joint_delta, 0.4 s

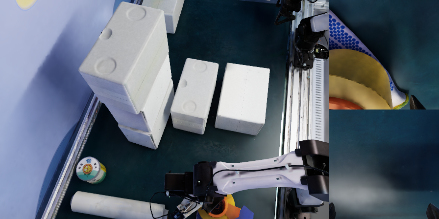R joints -60 52 33 -59 -18 -58, 124 -413 86, 36 0 -93, 0 -100 0, 96. L joints 13 100 65 -55 0 -43, 291 368 57, -2 0 -100, 82 -57 -1, 59. Camera 304 477 896, 19 -40 -90, -96 -25 -10

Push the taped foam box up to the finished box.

R500500500500500500501 L474401518418519627501
